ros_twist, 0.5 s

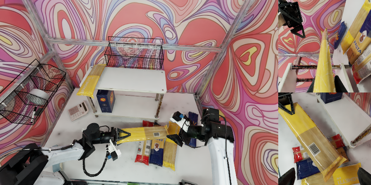R 244 -231 270, 39 68 -62, 88 -47 3, 93. L 230 -4 190, 18 -98 -9, -9 7 -99, 24. Camera -61 -64 861, 68 2 -74, 5 -100 2

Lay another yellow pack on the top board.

right_twist: {linear: {x: 0.000, y: -0.002, z: -0.006}, angular: {x: -0.01, y: 0.02, z: -0.01}}
right_gripper: {position: 0.094}
left_twist: {linear: {x: 0.002, y: 0.001, z: 0.001}, angular: {x: -0.01, y: 0.00, z: 0.00}}
left_gripper: {position: 0.000}
